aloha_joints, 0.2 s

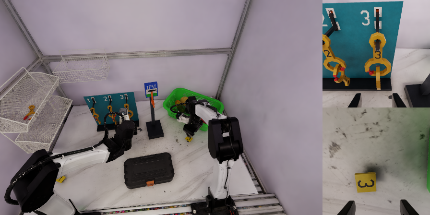R joints 3 110 85 -60 1 -40, 379 -277 74, 7 -2 -100, 69 -72 6, 53. L joints -45 93 55 15 -47 -16, 399 83 198, 96 8 -28, 7 -100 -3, 33. Camera -126 -65 822, 69 -5 -72, -8 -100 -1
[-0.781, 1.627, 0.961, 0.258, -0.828, -0.274, 0.36, 0.054, 1.927, 1.490, -1.046, 0.017, -0.694, 0.58]

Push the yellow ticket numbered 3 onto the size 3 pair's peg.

[-0.781, 1.627, 0.961, 0.258, -0.828, -0.274, 0.37, 0.054, 1.936, 1.499, -1.113, -0.006, -0.710, 0.59]
